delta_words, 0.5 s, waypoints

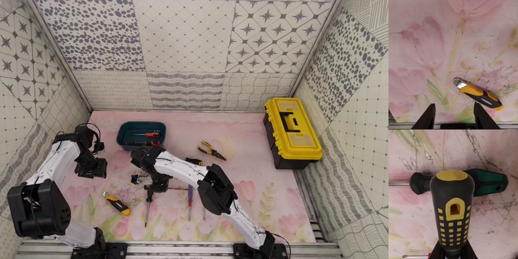R -125 846 355, 4 100 -1, 5 1 100, 19. L -391 789 383, 0 100 -1, 100 0 -2, 49. Camera 902, 1 78 63, 100 -1 0

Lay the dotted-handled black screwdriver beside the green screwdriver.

R left 4 up 4 near 12 tipaway 2 cw 49 tipleft 1 close 15 L right 0
